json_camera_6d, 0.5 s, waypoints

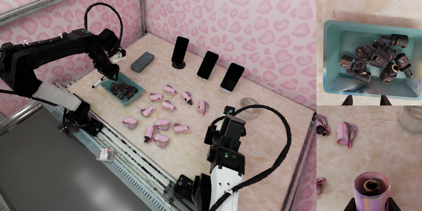R 238 100 683, 23 -18 96, 95 26 -18, 31. L -218 -138 845, 15 41 90, 79 49 -36, 29. Camera 733, 0 -58 -81
{"right": {"position": [0.238, 0.100, 0.683], "rotation": [0.211, -0.950, -0.231, 0.950, 0.255, -0.181], "gripper": 0.031}, "left": {"position": [-0.218, -0.138, 0.845], "rotation": [0.589, -0.767, 0.255, 0.795, 0.492, -0.356], "gripper": 0.029}}

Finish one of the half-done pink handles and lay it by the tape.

{"right": {"position": [0.323, 0.161, 0.620], "rotation": [0.396, -0.902, 0.173, 0.880, 0.319, -0.351], "gripper": 0.000}, "left": {"position": [-0.218, -0.138, 0.844], "rotation": [0.589, -0.767, 0.255, 0.794, 0.492, -0.357], "gripper": 0.029}}
